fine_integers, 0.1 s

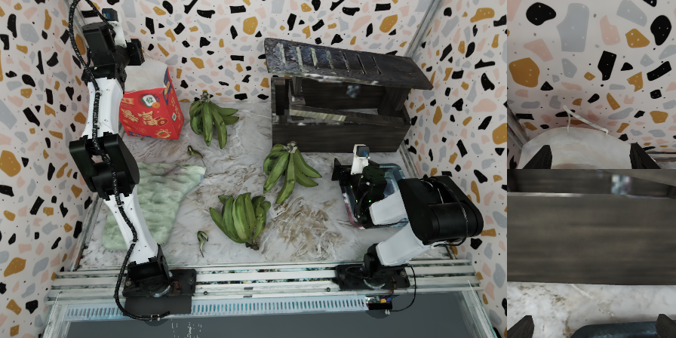R 352 -298 99, 96 -4 -27, -3 -100 4, 93. L 625 403 363, 97 1 -24, 2 -100 0, 58. Camera -179 46 851, 56 -2 -83, -3 -100 0
35247,-29788,9856,24585,-46,18684,9340,62473,40253,36305,-24657,-216,-19340,5790

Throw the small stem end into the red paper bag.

35249,-29787,9863,24582,-46,18687,9340,58523,38051,34432,-26416,-1022,-16773,5780
